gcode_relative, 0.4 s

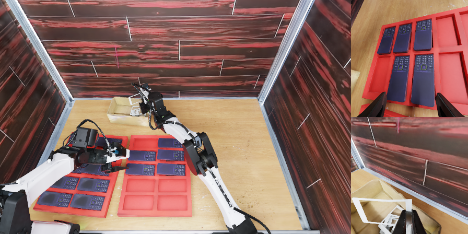R 623 95 143, 82 53 -22, 54 -84 -1, 6. L 282 136 126, 23 -74 -64, -96 -6 -28, 65. Camera -109 -79 879, 63 1 -77, 0 -100 -1

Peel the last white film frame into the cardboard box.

T1 G91 G1 X0.0 Y0.5 Z-16.0 A-0.8 B1.2 C0.0 S0.0
T2 G91 G1 X0.0 Y0.0 Z0.0 A0.0 B0.0 C0.0 S64.0
